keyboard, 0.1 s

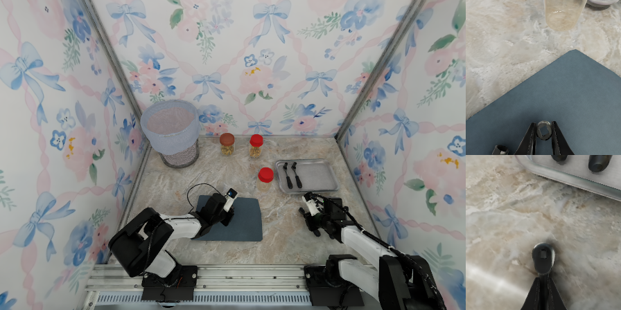R 340 879 354, -22 83 52, 92 0 38, 10. L -6 859 382, 48 68 56, 76 0 -65, 15. Camera 901, 0 78 63, 100 -1 0

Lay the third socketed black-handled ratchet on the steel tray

R> x10 L> r2 k3 j3 x15
